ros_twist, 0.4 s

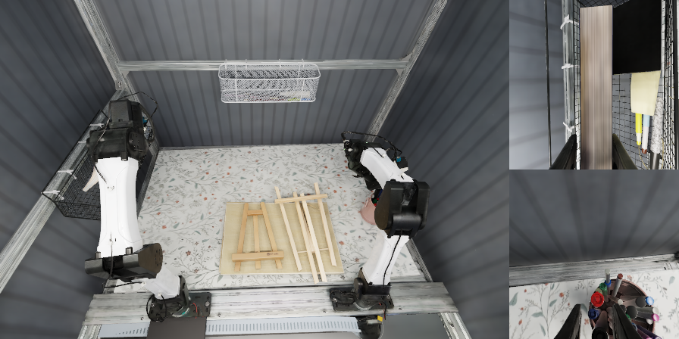R 355 -461 181, -9 -80 -59, -99 11 0, 28. L 320 455 418, 40 73 -56, -3 -60 -80, 27. Camera -130 55 876, 64 -1 -77, -3 -100 -1

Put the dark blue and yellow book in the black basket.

right_twist: {linear: {x: 0.000, y: 0.000, z: 0.000}, angular: {x: 0.00, y: 0.00, z: 0.00}}
right_gripper: {position: 0.027}
left_twist: {linear: {x: 0.000, y: 0.002, z: 0.000}, angular: {x: 0.01, y: 0.00, z: 0.00}}
left_gripper: {position: 0.000}
